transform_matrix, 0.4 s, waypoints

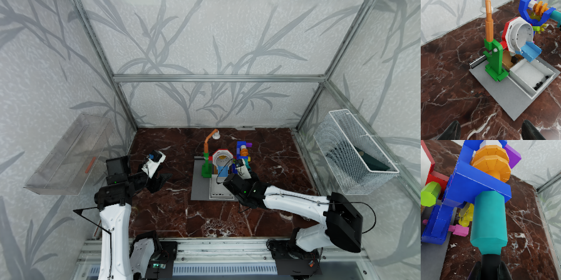R 294 -130 162, 85 -29 -45, -2 -85 53, 15. L 238 241 279, 63 -56 -54, -67 -74 -1, 54. Camera -111 61 894, 64 -1 -77, -1 -100 0
right matrix: 0.533 -0.016 0.846 0.294 0.439 -0.849 -0.293 -0.130 0.724 0.527 -0.445 0.162; gripper: 0.015
left matrix: 0.397 -0.669 0.628 0.238 -0.367 -0.743 -0.560 0.241 0.841 -0.008 -0.541 0.279; gripper: 0.054

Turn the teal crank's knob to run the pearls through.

right matrix: 0.535 -0.034 0.844 0.290 0.443 -0.840 -0.315 -0.137 0.720 0.542 -0.434 0.209; gripper: 0.000
left matrix: 0.396 -0.671 0.627 0.238 -0.367 -0.742 -0.561 0.241 0.842 -0.008 -0.540 0.279
